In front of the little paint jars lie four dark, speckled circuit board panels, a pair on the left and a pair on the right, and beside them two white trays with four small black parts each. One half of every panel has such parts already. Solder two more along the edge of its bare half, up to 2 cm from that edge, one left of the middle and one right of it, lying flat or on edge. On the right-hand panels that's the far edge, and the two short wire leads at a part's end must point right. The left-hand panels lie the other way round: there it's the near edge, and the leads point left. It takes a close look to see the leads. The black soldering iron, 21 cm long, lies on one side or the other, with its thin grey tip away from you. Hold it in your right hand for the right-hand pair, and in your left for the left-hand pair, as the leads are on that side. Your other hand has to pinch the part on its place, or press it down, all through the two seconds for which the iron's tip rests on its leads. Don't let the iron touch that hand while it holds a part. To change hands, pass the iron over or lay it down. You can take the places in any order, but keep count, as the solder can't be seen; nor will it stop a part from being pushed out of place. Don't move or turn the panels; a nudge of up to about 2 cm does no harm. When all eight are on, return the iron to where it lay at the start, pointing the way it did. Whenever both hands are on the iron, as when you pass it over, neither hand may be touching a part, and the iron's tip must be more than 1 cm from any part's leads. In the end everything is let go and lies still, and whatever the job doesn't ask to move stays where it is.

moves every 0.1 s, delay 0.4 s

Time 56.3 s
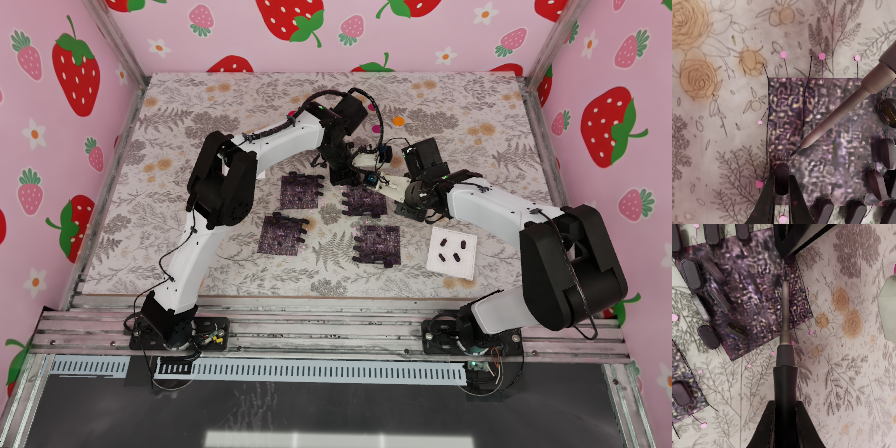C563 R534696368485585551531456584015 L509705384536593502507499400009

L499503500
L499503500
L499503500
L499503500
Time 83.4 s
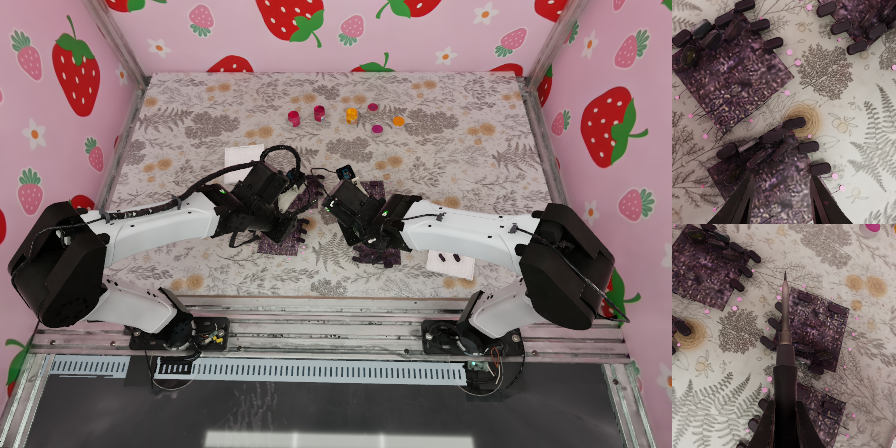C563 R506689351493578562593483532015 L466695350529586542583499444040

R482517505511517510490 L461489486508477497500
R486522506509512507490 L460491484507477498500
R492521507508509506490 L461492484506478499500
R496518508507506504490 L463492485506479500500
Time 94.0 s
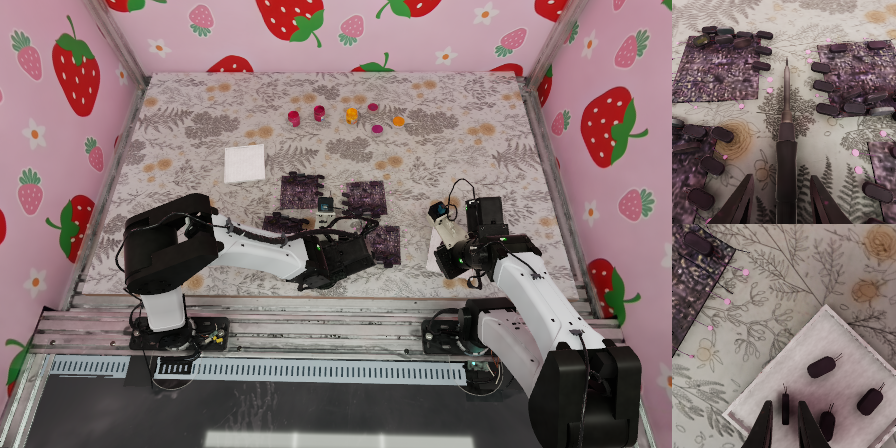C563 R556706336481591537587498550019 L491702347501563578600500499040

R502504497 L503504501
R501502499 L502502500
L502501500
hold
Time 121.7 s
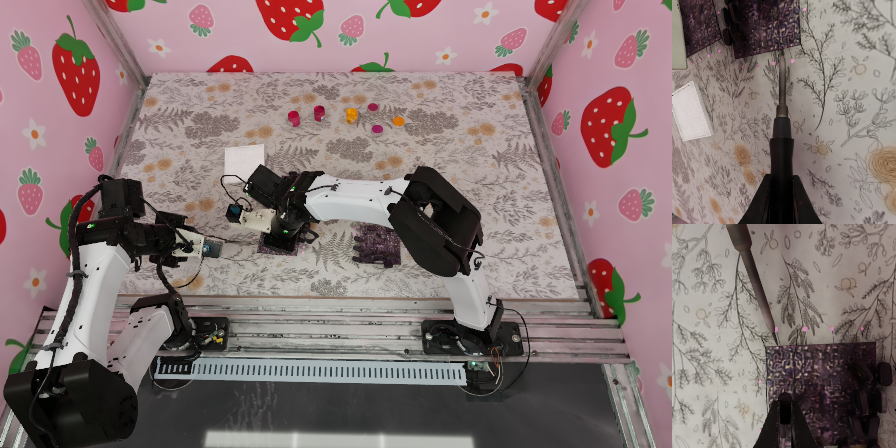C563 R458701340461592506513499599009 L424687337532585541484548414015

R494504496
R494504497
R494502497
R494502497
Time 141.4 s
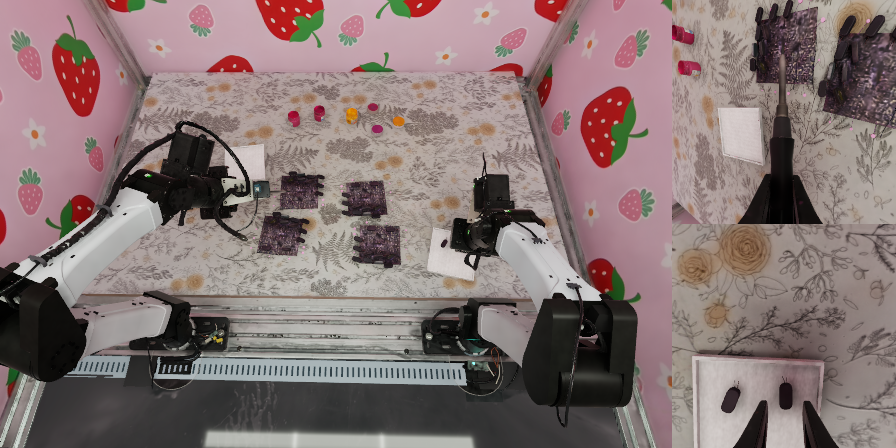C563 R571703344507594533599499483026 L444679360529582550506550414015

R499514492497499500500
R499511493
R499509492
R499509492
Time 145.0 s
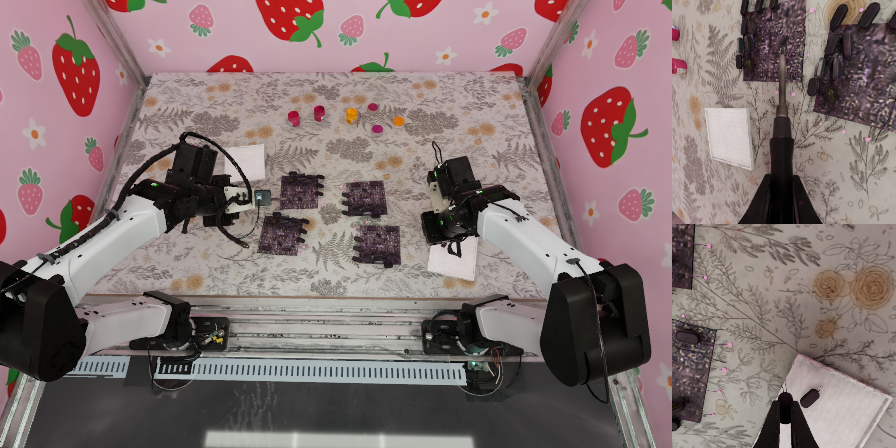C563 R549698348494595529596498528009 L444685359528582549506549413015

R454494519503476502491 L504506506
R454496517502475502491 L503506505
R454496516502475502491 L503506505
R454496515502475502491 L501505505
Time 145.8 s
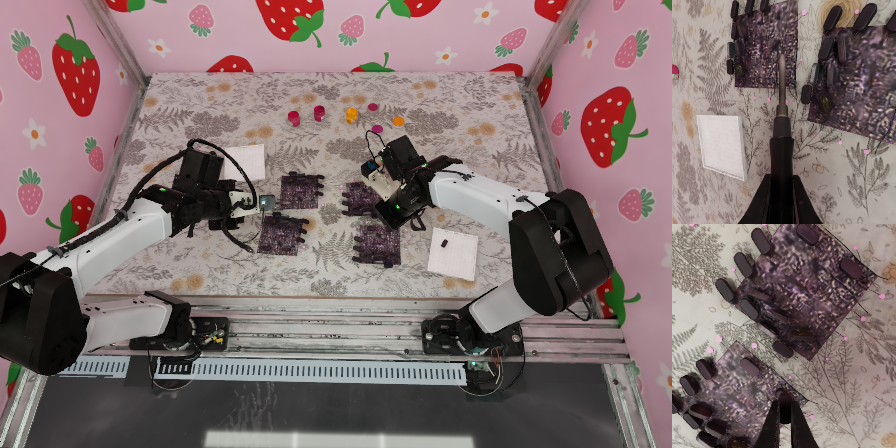C563 R522697357480595523571498570009 L446689359530582549505550413015

R457500509499474501491 L499503504
R457500507498474500491 L499502504
R457502505498473500491 L499500503
R458504504498473500491
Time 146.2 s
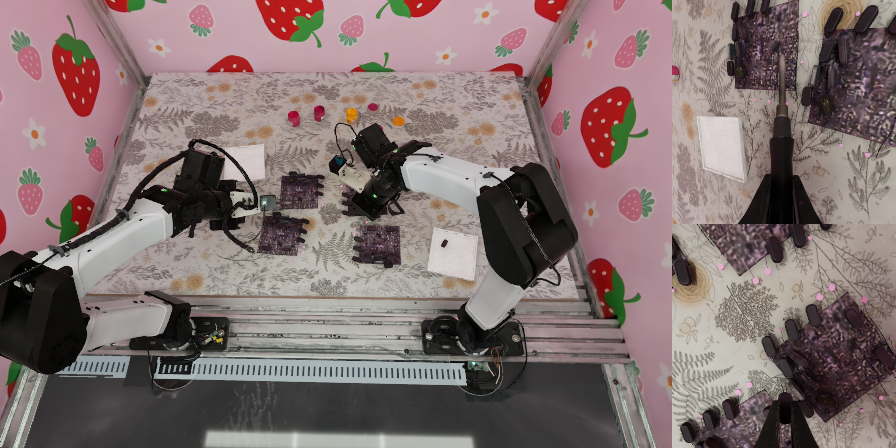C563 R507697363473594519552497586009 L447689359530582549506550414015

R462507502497474499491
R468509500497477499491
R475509498496481499491
R481511496496485499491
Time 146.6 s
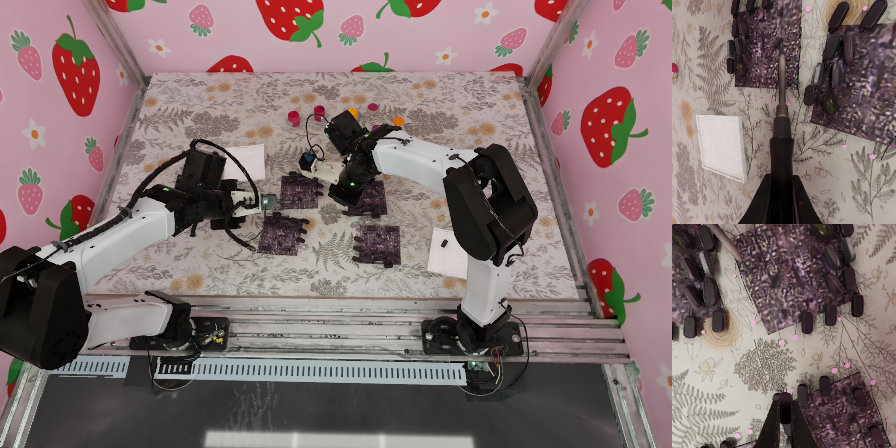C563 R492696368468594513528496596009 L446690360529582550506550414015

R485512496496488499491
R488512495497490499491
R490512494497492499491
R490510495497493499491
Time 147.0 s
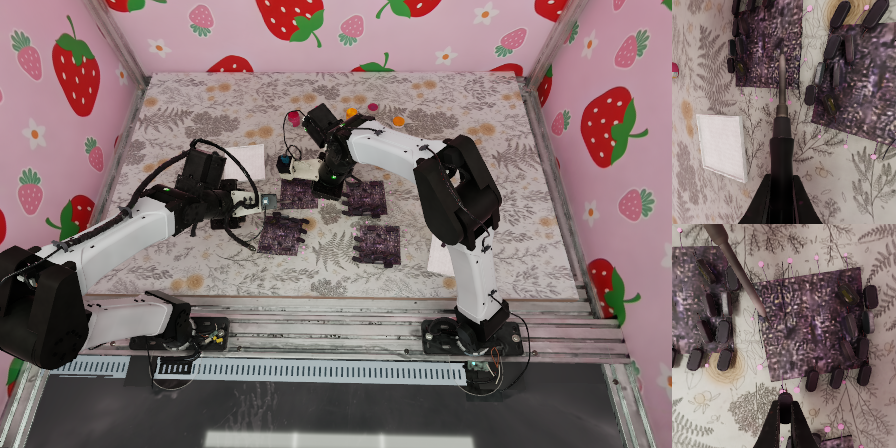C563 R482698370467594506509496600009 L446690360529582550506550414015

R490509496497494500491
R493509496497496500491
R497511494496497500491
R497510495497498500491
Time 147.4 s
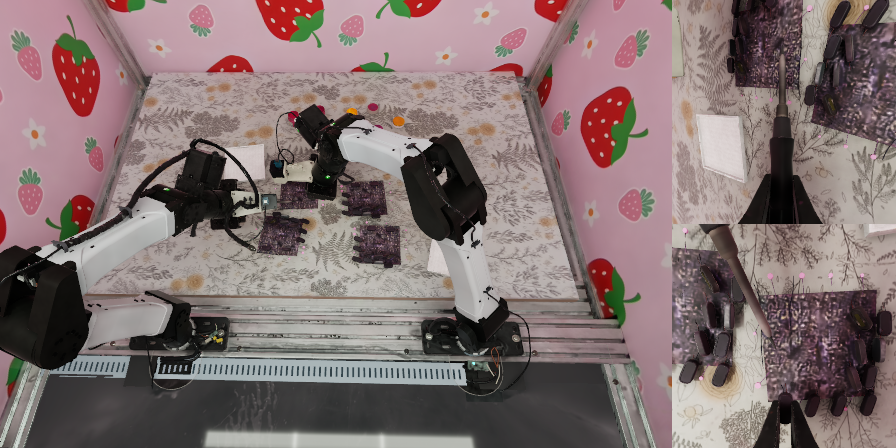C563 R479701370468595504501496600009 L446690360529582550506550414015

R498510495497498500491
R498509495497499500491
R498508495497499500491
R498508495497499500491
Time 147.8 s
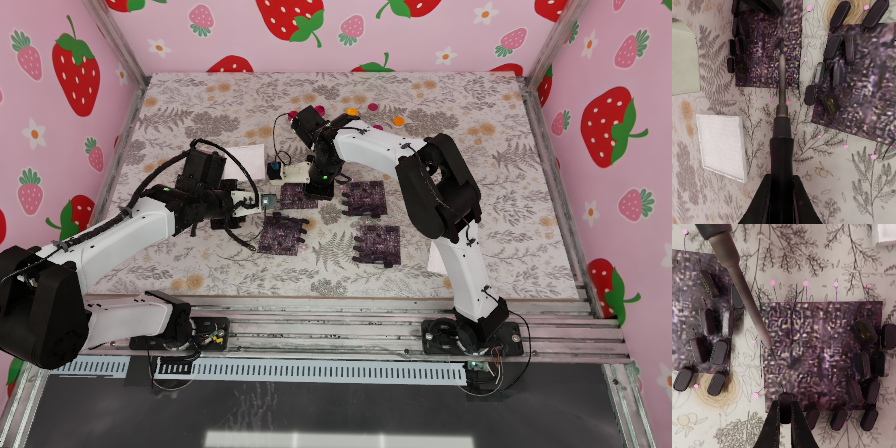C563 R478702371467594503498497600009 L446690360529582550506550414015

R498508495497499500491
R498508495497499500491
R498507496497499500491
R498504497
R499501498
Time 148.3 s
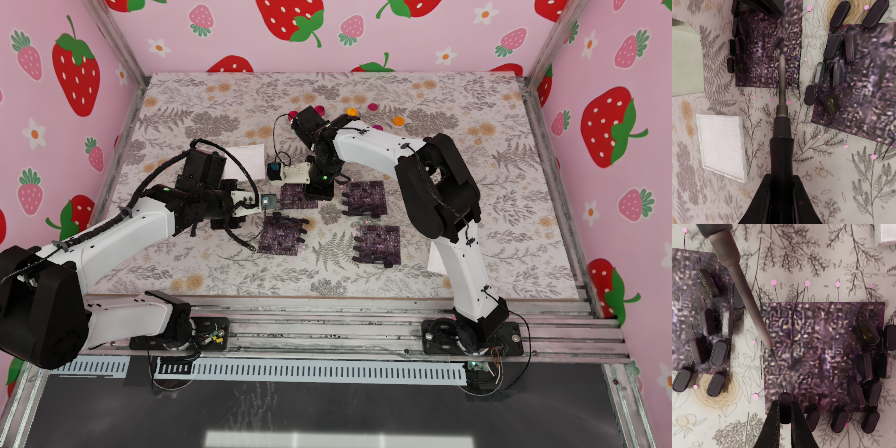C563 R478703370467594502498497600009 L446690360529582550506550414015

hold
hold
hold
hold
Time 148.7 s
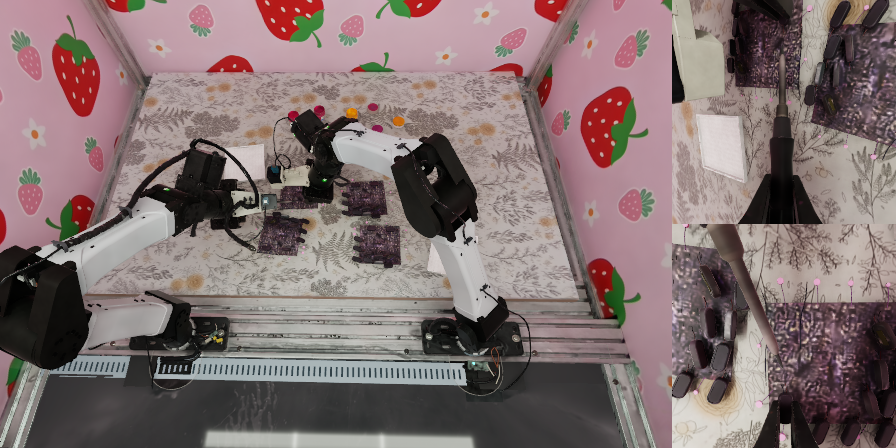C563 R478705369467595499497500600009 L446690360529582550506550414015

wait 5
R500501500 L503502500
R500503500 L506504500
R500503500 L505504500
R500505500 L505504501
R500507500 L503505503
R500507500 L503505503
R500509500 L502506502
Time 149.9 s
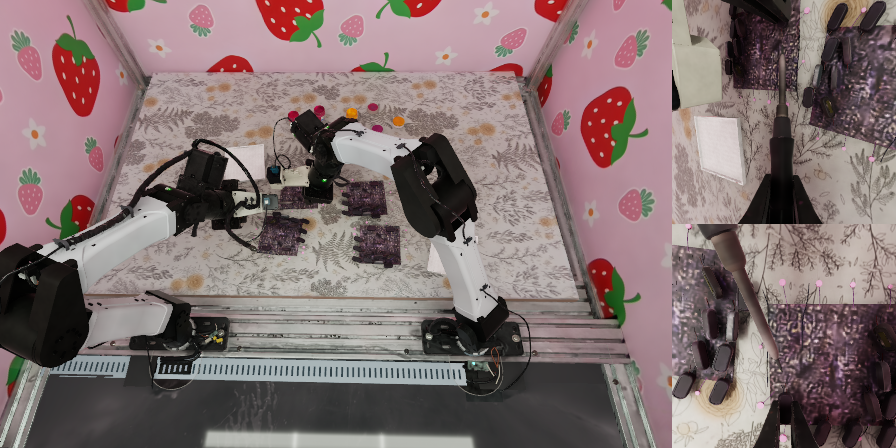C563 R478705369467594499497500600009 L447691360529583548505549413015

R501510500 L502507500
R501512499 L502508499
R502513498 L501509499
R502513498 L499509498
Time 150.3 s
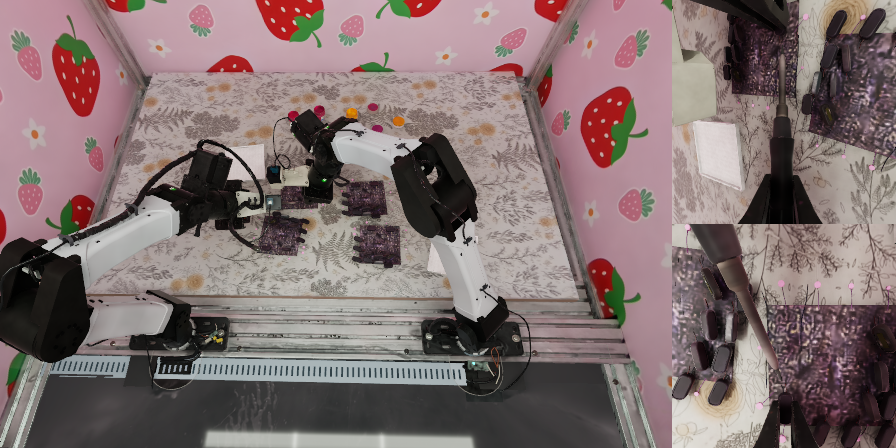C563 R477705370467594500497499600009 L449691361529582549506549413015

R503513497 L499509497
R503512497 L499509496
R503512497 L498509496
R503512497 L498508496
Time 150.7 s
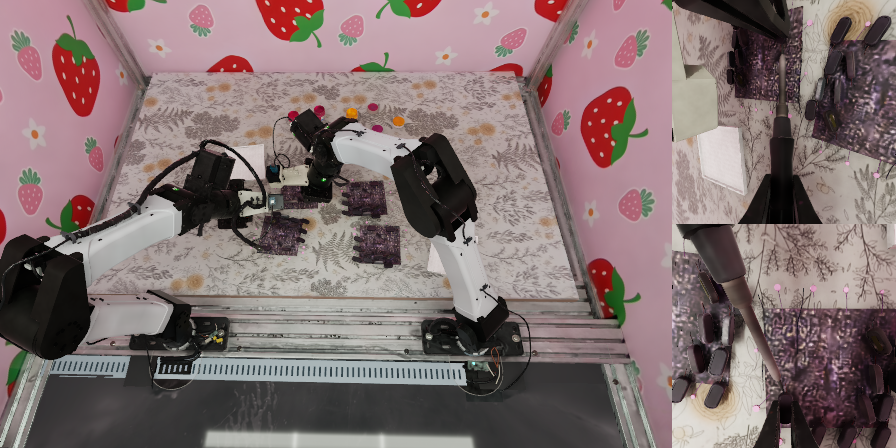C563 R477705370466594500497498600009 L450691361530582550506550414015

R503510498 L498506497
R502506499 L499503499
R501503500
R501503500
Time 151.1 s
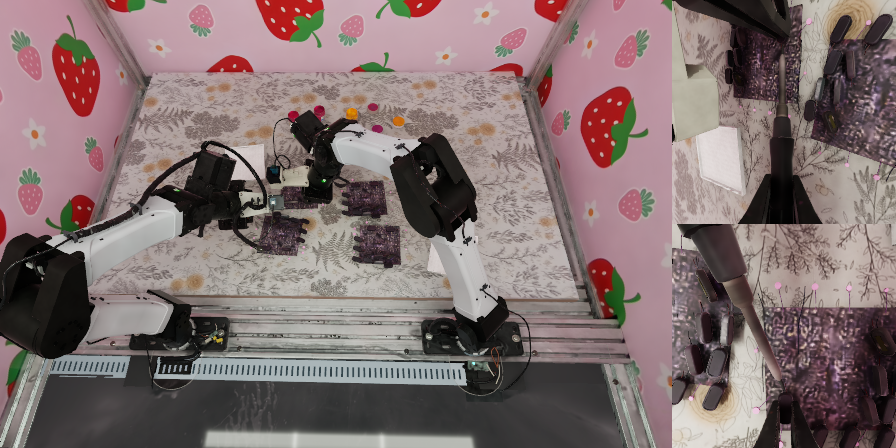C563 R477707370467594500497499600009 L449693361529582550506550414015

R501502500
R501502500
R501502499
R501502500
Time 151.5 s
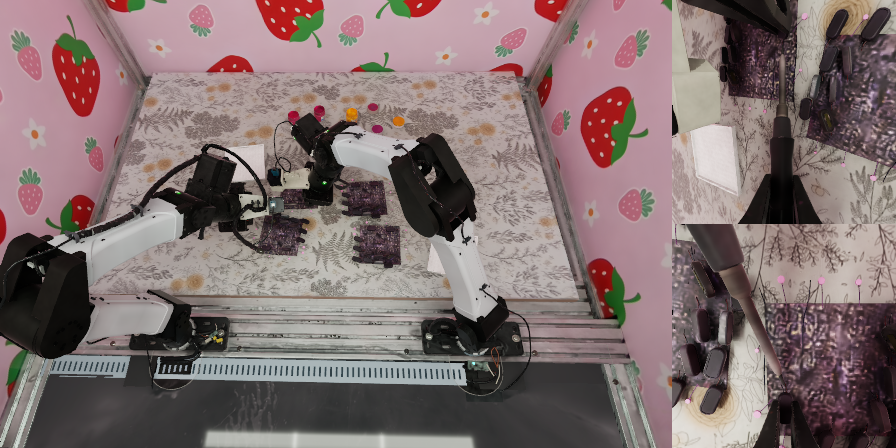C563 R477707369467594500497499600009 L449693361529582550506550414015

R501502500
R501502500
R501502499
R501502500
R501502500
R501502500
R501502500
R501502500
R501502499
R501502500
R501502500
R501502500
R501502499
R501502500
R501502500
R501502500
R501502500
R501502500
R501502500500500499518 L500499500
R501501500500500499518 L499497500
R501500500500500499515 L497494500
R502499500 L496489500
R502497500 L494485500
R502495500 L492482500
R502489500 L490479502
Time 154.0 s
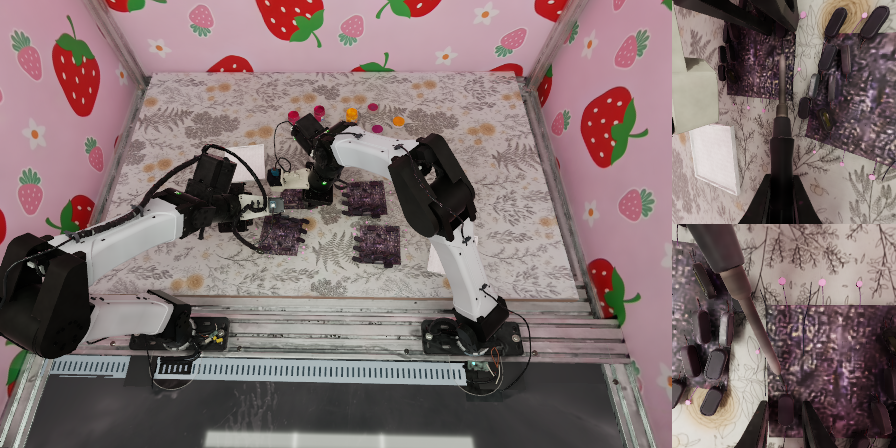C563 R477708369466594499497499600026 L449694360528582549506550414015

R501482500 L491477504
R502472500 L493479505502502499490
R501463501 L494482504503502499490
R503456502502508500495 L493486504503503498490
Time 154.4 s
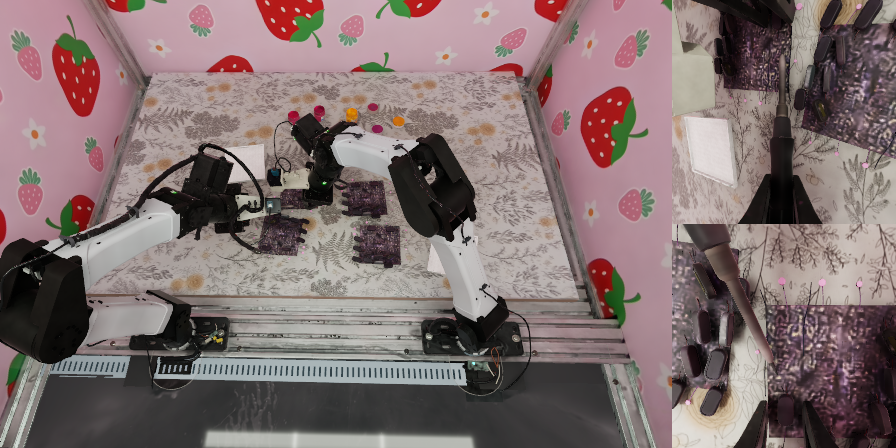C563 R477708369466594499497499600026 L446692359527584548507548413015

R508453500502516500495 L491487503503503498490
R518455496502523500500 L490487504503503498490
R526457494503527501500 L490488502503503499490
R532467493503529501500 L490489502503503499490
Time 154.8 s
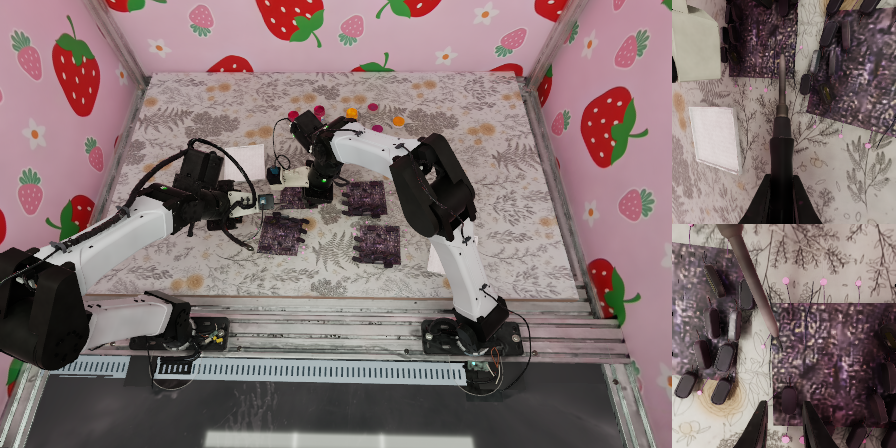C563 R478704369468595498497501600025 L443690359526584548507548412015

R532474497504530502500 L489490502503503499490
R530479500505530502500 L489492502502503498490
R531480503506531502500 L490493501502503498490
R531480505506532503500 L494496500502504498490
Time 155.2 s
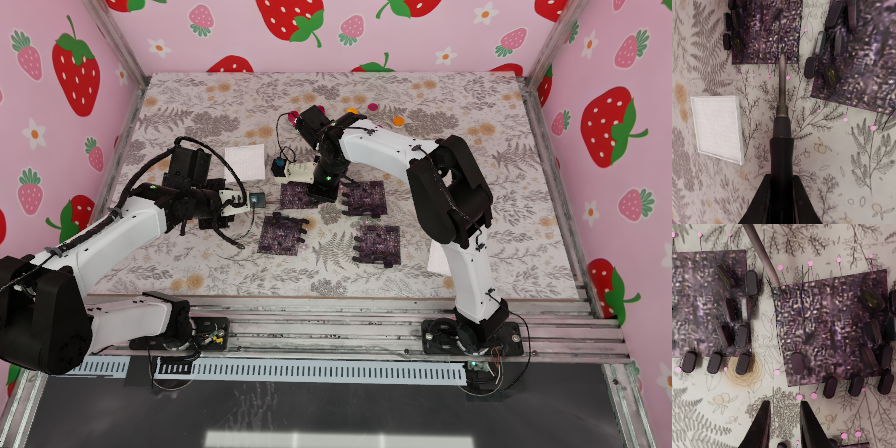C563 R485697365470595503517503598022 L439689360526584548507548413015

R531480506507532503500 L498498500503504499490
R531481506507532503500 L502500499502504499490
R531482505507532503500 L504500501503503499490
R532483504507532503500 L504496503503502498490
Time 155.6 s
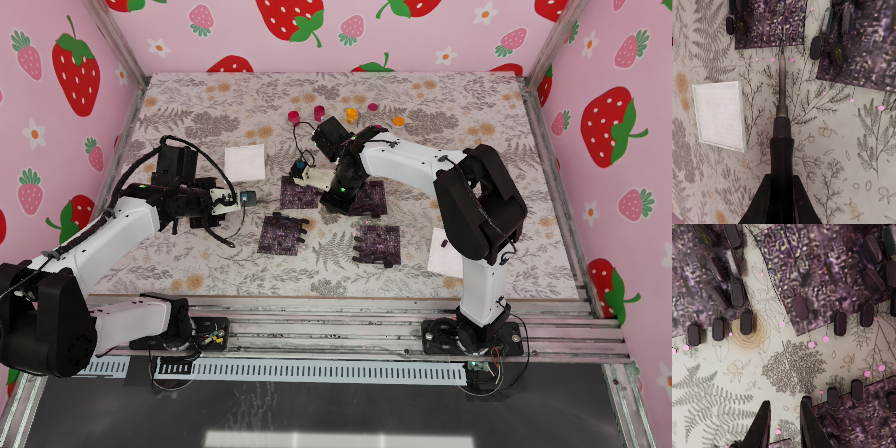C563 R495697360475596509542502591022 L434689360526584548508548413015

R533484504507532503500 L503495504504502498490
R533484505507532503500 L503495504503502498490
R533485505506533502500 L503495503503502498490
R534485504506533502500 L503495503503502498490
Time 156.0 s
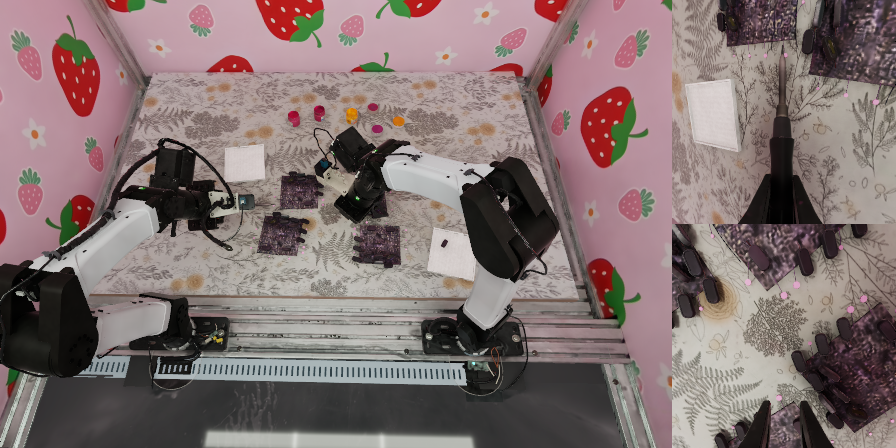C563 R506698358479596517565501576022 L434691359526584547507547412015

R534486503506532502500 L503495503503502498490
R536487501507532501500 L503495503503502499490
R536487501507532501500 L502496502
R536488501507532501500 L501497501
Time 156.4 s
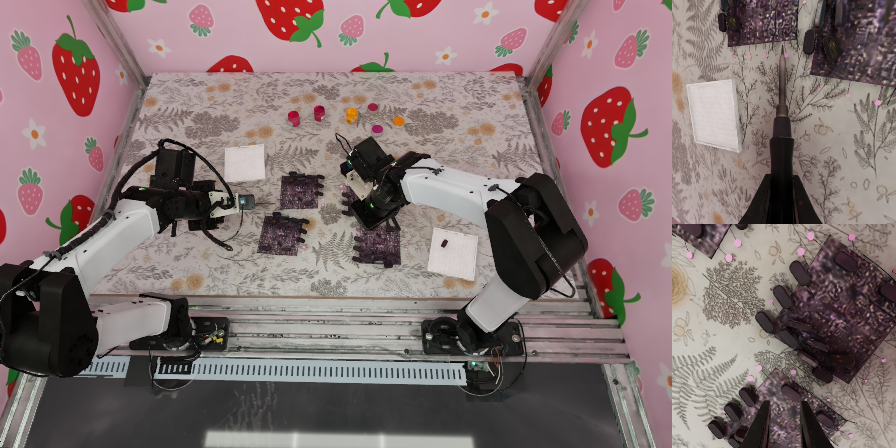C563 R516698355485596523584500555022 L434691359527584548507548412015

R537488500506532501500 L500498500
R539489499505532500500
R540490497505532499500
R540491496505532499500
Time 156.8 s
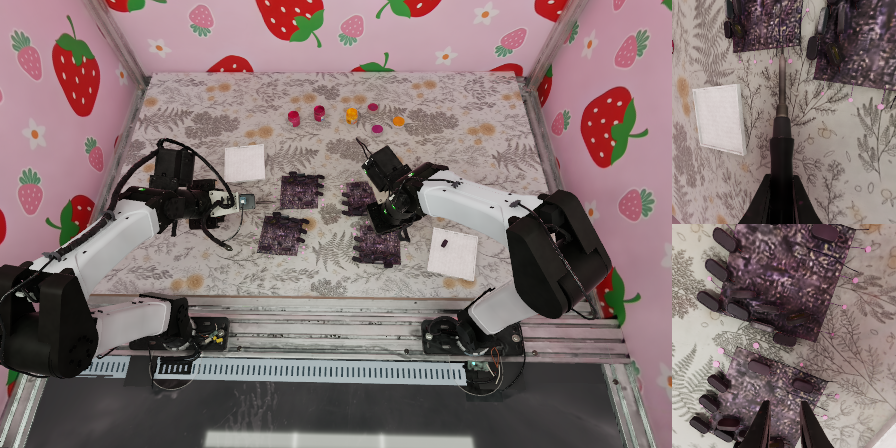C563 R526698352492596527595499530022 L435690360528582549506550414015

R541493494504532499500
R541493494504532499500
R541494494504532498500
R538496494504530498500
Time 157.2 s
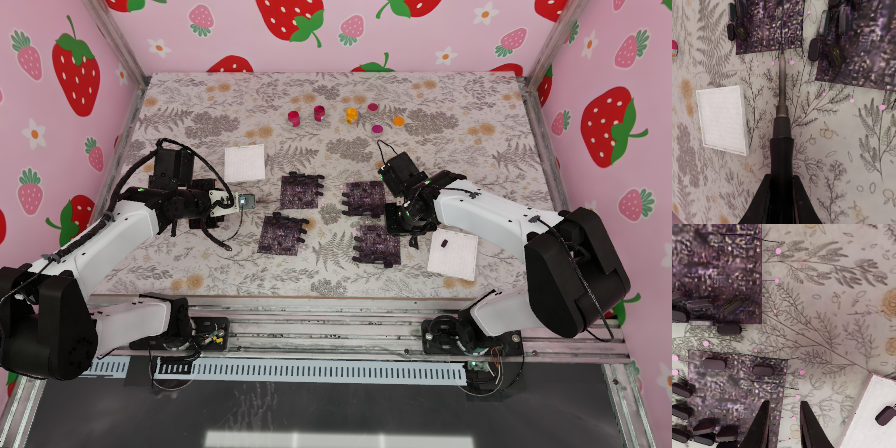C563 R537699350500596529600499503022 L435689360529582550505550414015

R534497495504527497500
R530497496505523497500
R522494499505516497500
R519494501505513498500
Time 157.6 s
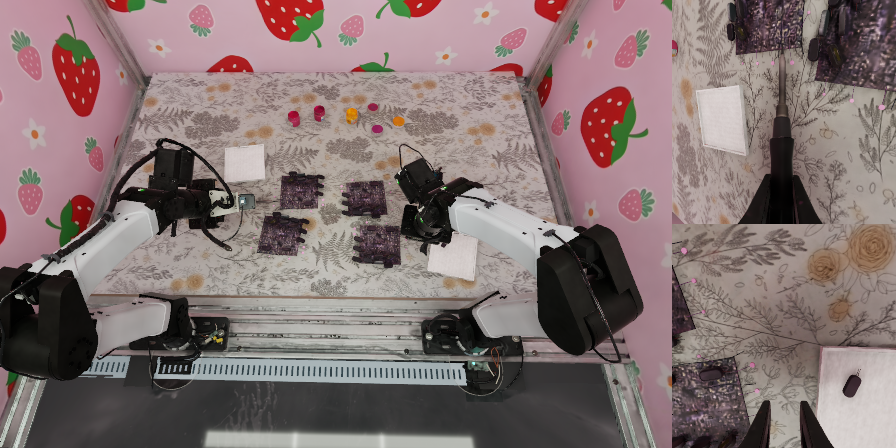C563 R548700347508596527597499474022 L435689360529582550505550414015

R516494503505512498500
R516495502505511498500
R515495503505511498500
R514495504506510498500
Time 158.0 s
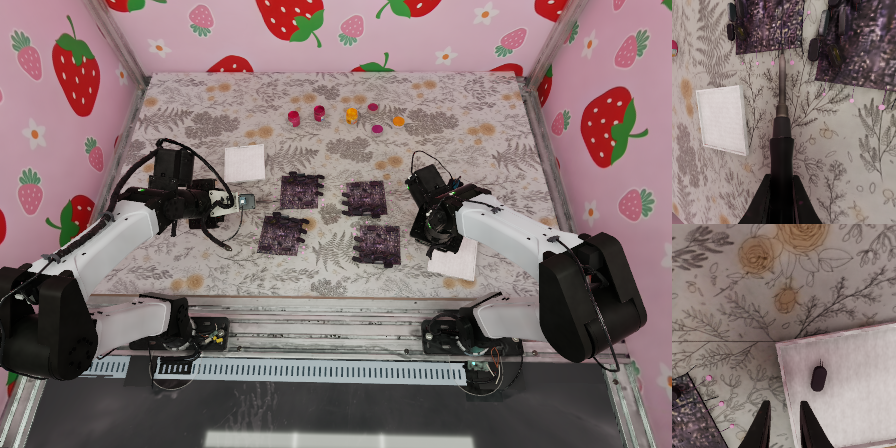C563 R554702345513596525591498459022 L435689360529582550505550414015

R514495505506510498500
R514495505506510498500
R512492507507508498500
R509491507507506497500
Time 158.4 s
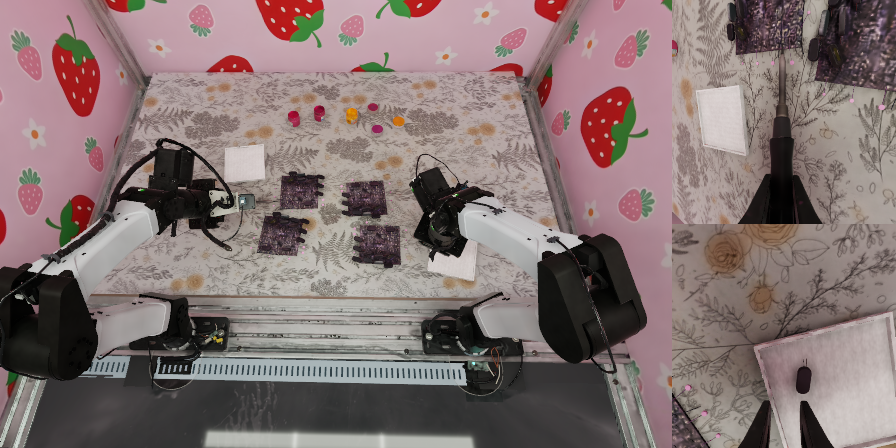C563 R557704343515596523588497453022 L435689360529582550505550414015

R507489508506505497500
R507489508506504497500
R507489507506504498500
R506489507506503498500
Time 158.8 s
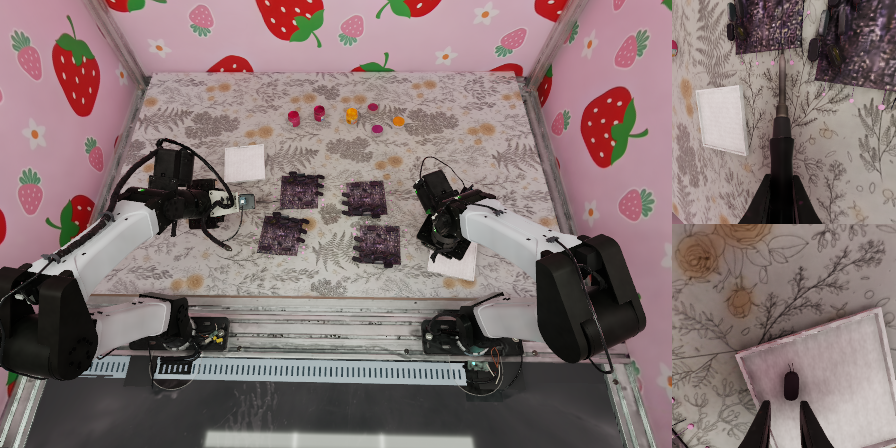C563 R558706343517596522586497448022 L435689360529582549505550414015

R505490506505503498500
R504493504503502498500
R503496503
R501497502
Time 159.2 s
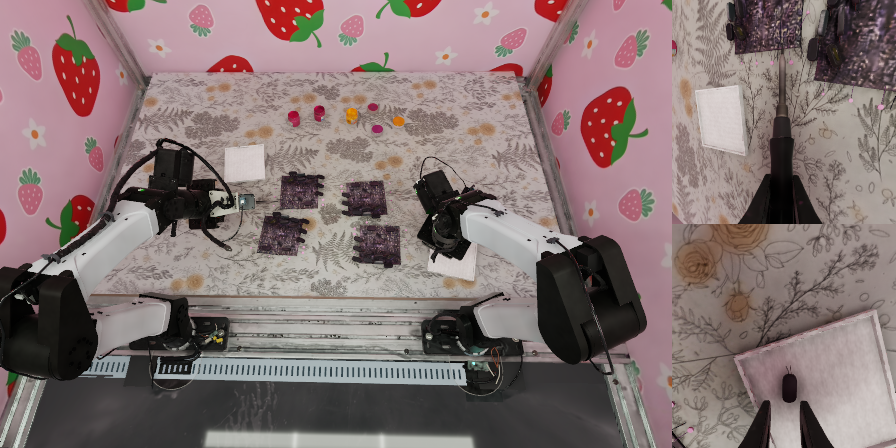C563 R559704343518595525585498447022 L435689360528582549505550414015

R500497502
R499497502
R499498501
hold
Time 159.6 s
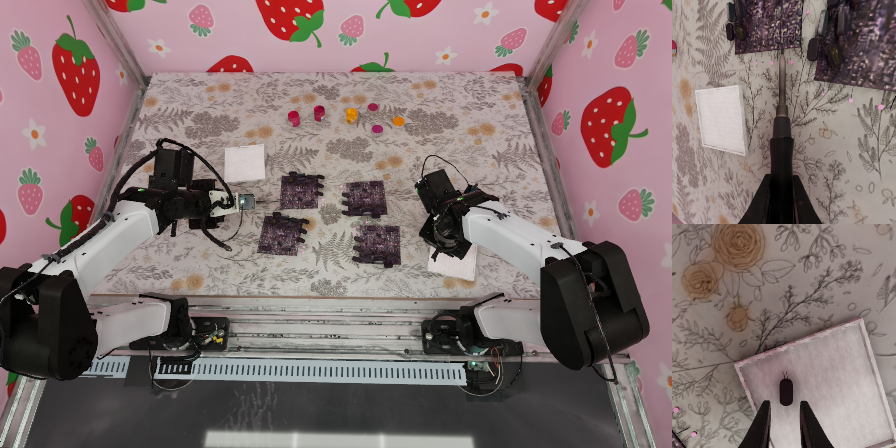C563 R560703344520594526584498445022 L435689360528582549505550414015

hold
hold
R501503500
R503504500
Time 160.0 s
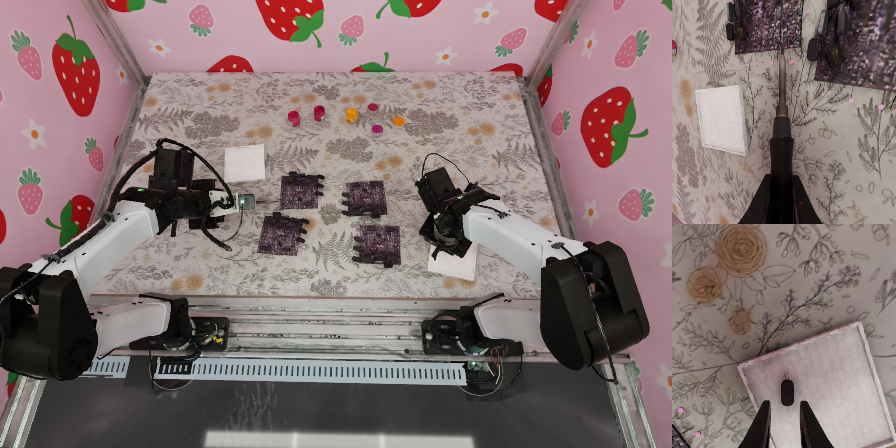C563 R560703344520594527584498445022 L435689360528582549505550414015

R502507500
R500510500
R499511499
R500513497
R500515496498498500500
R500515496498498500500
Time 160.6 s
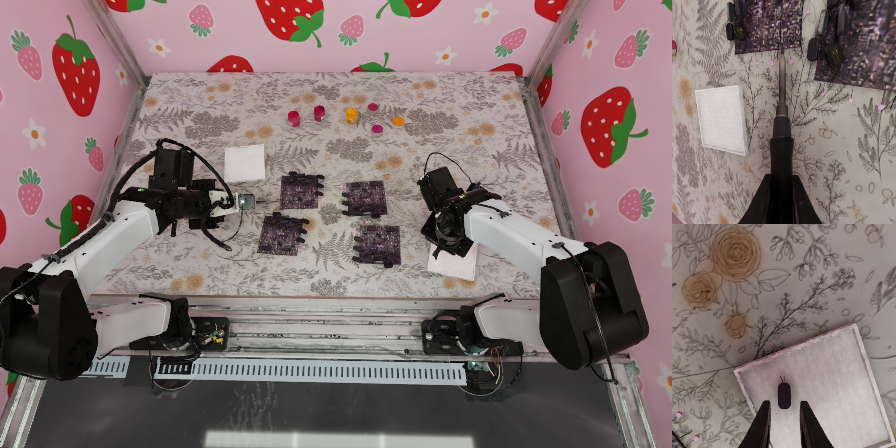C563 R561703345520594527583499444022 L435689360528582549505550414015

R500514496498498500500
R500511496498498500500
R500510496498498500500
R500509495498498500500
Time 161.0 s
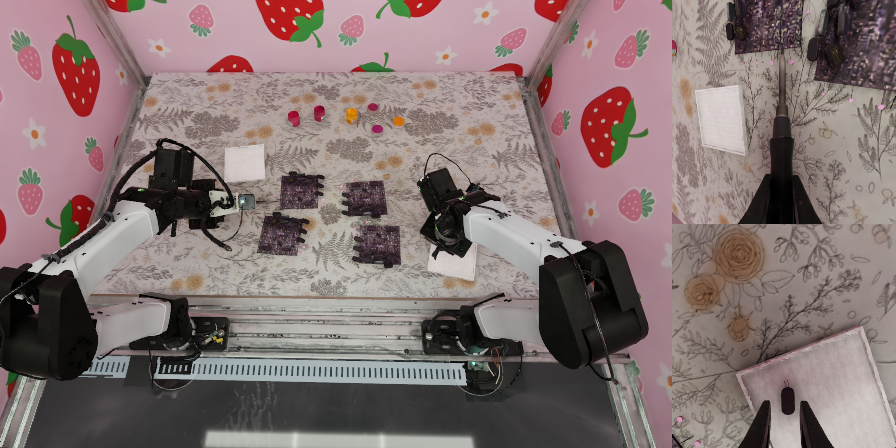C563 R561704345520594528583499444022 L435689360528582549505550414015

R500510495498498500500
R500510494497498500500
R500508496498498500500
R499504498
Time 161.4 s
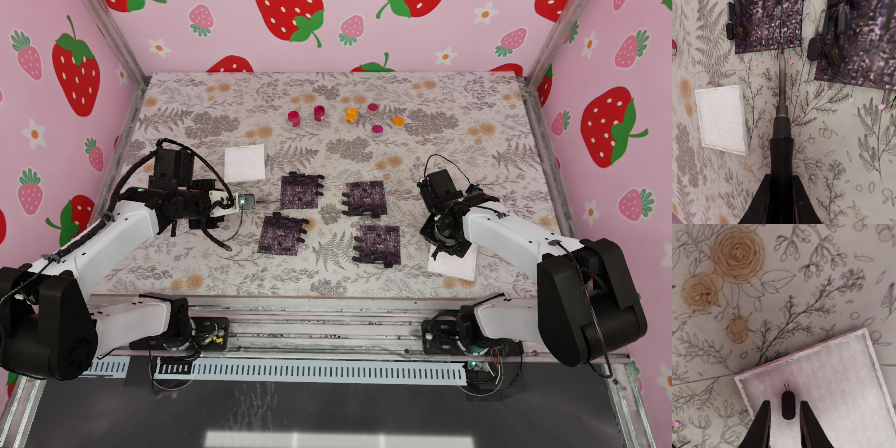C563 R561705346520594529583500444022 L435689360528582549505550414015

R498501500
R499500500
hold
R499500499500500500478
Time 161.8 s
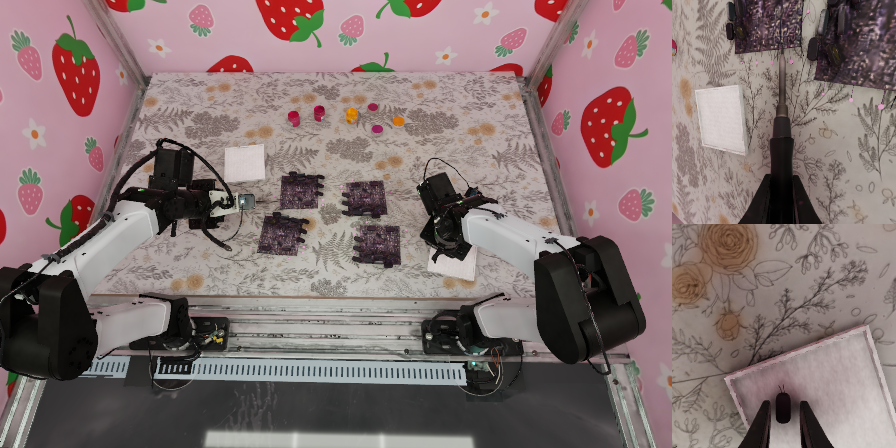C563 R561707345520594527584498445022 L435690360528582549505550414015

R500500499500500500478
R500500499500500500491
R500500499500500500491
R500500500500500500491
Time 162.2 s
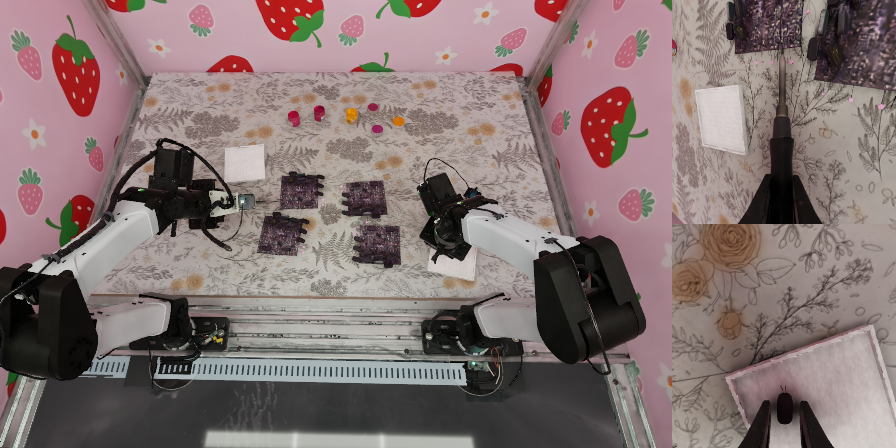C563 R561707345519594527584498446009 L435690360528582549505550414015

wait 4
R500495500
R500491500
R500482500
R499474501
R489470505500492500491
R481471507500485500491
R472480507499478499491
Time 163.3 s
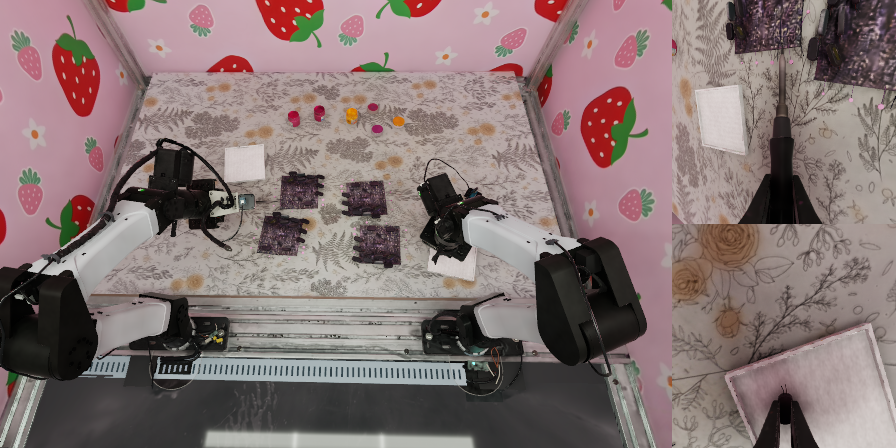C563 R561706344520594527584498446009 L435690360528582549505550414015

R466486508498475499491
R463491510498473499491
R461494511499473500491
R460494513500473500491
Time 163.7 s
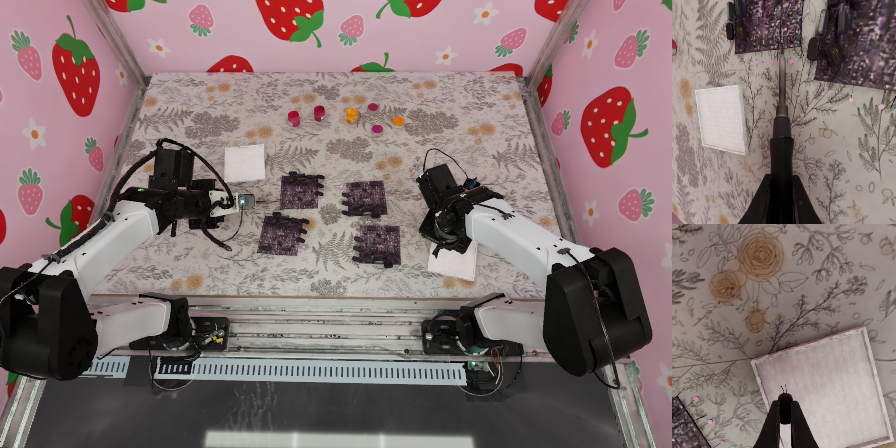C563 R557699346516594530589499455009 L435690360528582549505550414015

R458494516501473501491
R456493518502472502491
R455493519503472503491
R455493518503472503491
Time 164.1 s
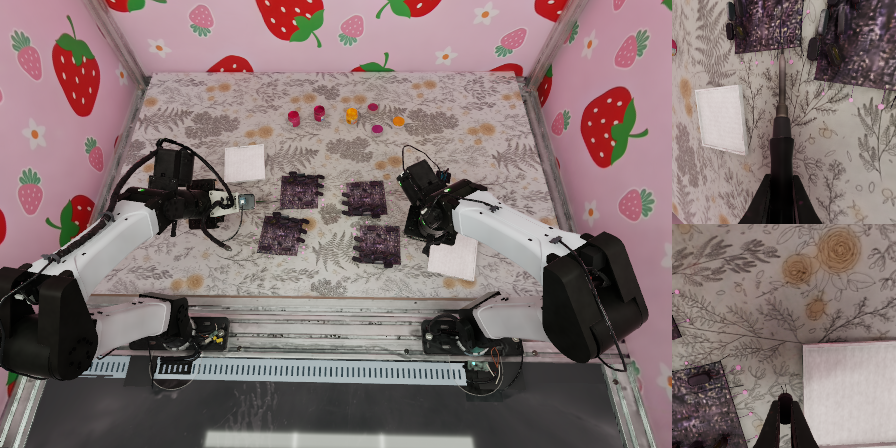C563 R546698347509595530598497480009 L435690360528582549505550414015

R454493518503472503491
R453493518502471502491
R453492518502471502491
R453493517502471503491
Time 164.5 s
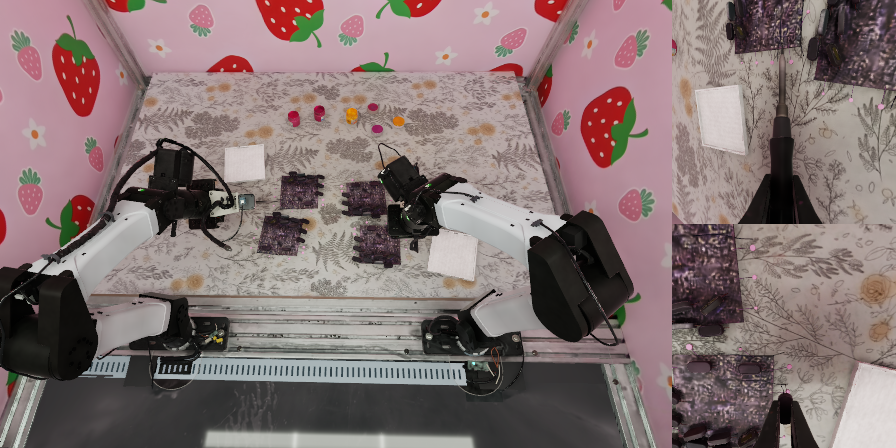C563 R534698351501595531600497507009 L435690360528582549505550414015

R453493516502471503491
R453494515502471503491
R452494514502470503491
R452494514502470503491
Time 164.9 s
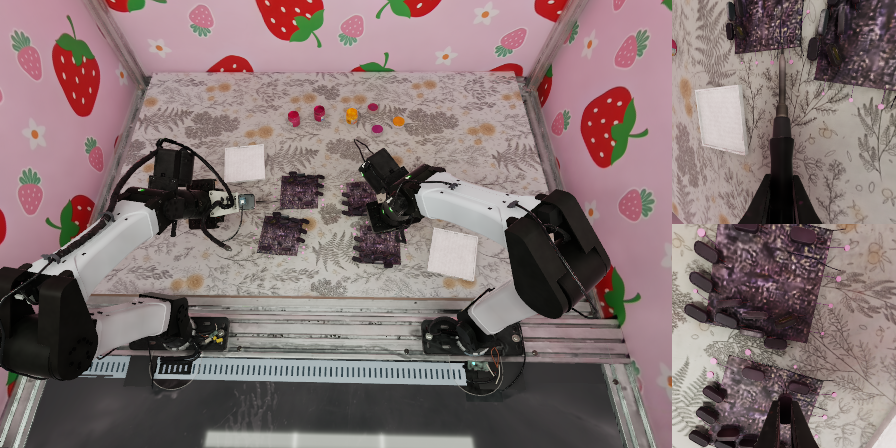C563 R522698355492595529594497534009 L435690360528582549505550414015

R453495513502470503491
R453495513501470503491
R453496511501470503491
R454496510501470502491
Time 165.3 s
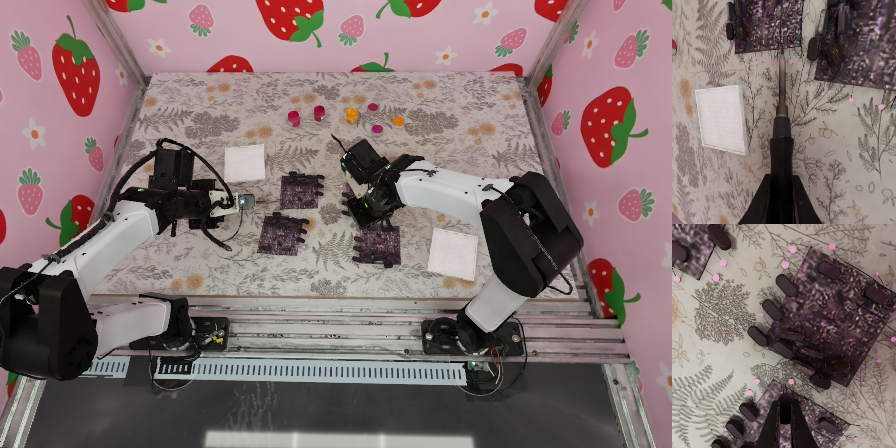C563 R509698359484595526581497558009 L435690360528582549505550414015

R455497507500470501491
R457498506499470501491
R457499505498470501491
R459501504498470501491
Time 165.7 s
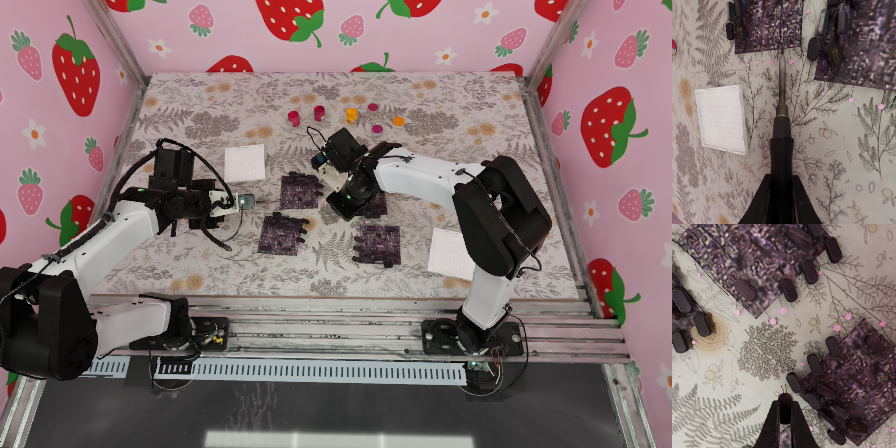C563 R496697363476595522563497578009 L435690360528582549505550414015

R459503502498469500491
R462506500498470500491
R466507498497473500491
R473507496497477500491
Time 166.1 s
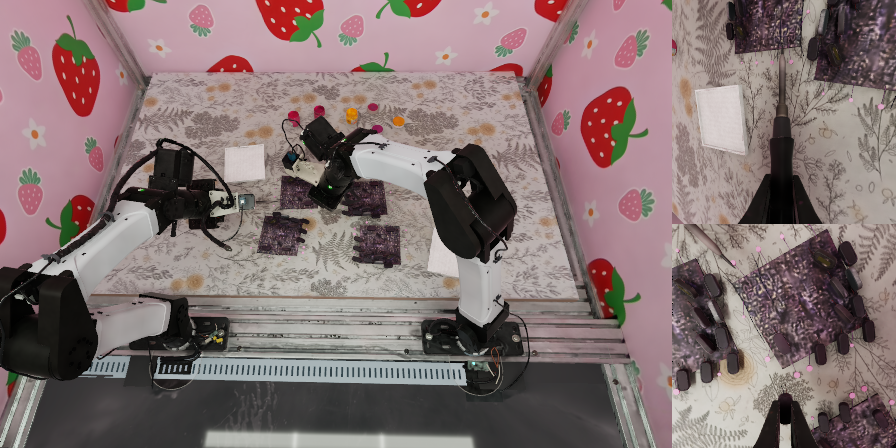C563 R483697367471594516539497592009 L435690360528582549505550414015

R479508495497482500491
R483509494497485500491
R484509494497488500491
R485508495497490500491
